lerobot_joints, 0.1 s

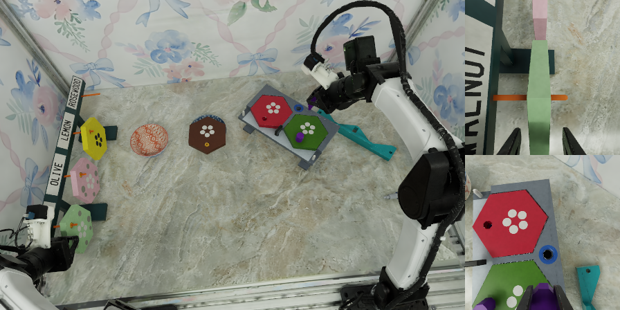R joints 5 118 109 -50 -21 -30, 510 -207 177, 45 39 -81, 64 -77 -2, 19. L joints 60 67 45 -52 33 54, 194 451 124, 58 -9 -81, -2 -100 10, 38. Camera 3 52 853, 47 -2 -88, -9 -100 -2
{"right_j1.pos": 4.7, "right_j2.pos": 117.9, "right_j3.pos": 108.7, "right_j4.pos": -49.5, "right_j5.pos": -21.1, "right_j6.pos": -29.7, "right_grip.pos": 21, "left_j1.pos": 60.4, "left_j2.pos": 67.4, "left_j3.pos": 44.9, "left_j4.pos": -52.2, "left_j5.pos": 32.9, "left_j6.pos": 53.8, "left_grip.pos": 41}

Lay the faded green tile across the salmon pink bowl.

{"right_j1.pos": 0.8, "right_j2.pos": 113.7, "right_j3.pos": 105.4, "right_j4.pos": -51.4, "right_j5.pos": -23.5, "right_j6.pos": -32.9, "right_grip.pos": 0, "left_j1.pos": 60.6, "left_j2.pos": 67.7, "left_j3.pos": 45.0, "left_j4.pos": -52.0, "left_j5.pos": 32.7, "left_j6.pos": 54.1, "left_grip.pos": 42}
